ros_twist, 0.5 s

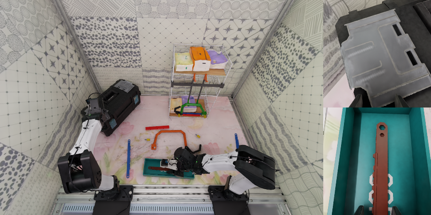R 119 10 23, 4 63 -77, 100 -6 1, 33. L 368 439 198, 53 45 -72, 62 -78 -2, 39. Camera -119 62 894, 63 -1 -78, 0 -100 1

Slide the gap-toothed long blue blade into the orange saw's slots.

right_twist: {linear: {x: -0.001, y: 0.000, z: 0.070}, angular: {x: 0.00, y: 0.00, z: 0.00}}
right_gripper: {position: 0.034}
left_twist: {linear: {x: -0.069, y: -0.093, z: -0.011}, angular: {x: -0.14, y: 0.32, z: -0.20}}
left_gripper: {position: 0.040}
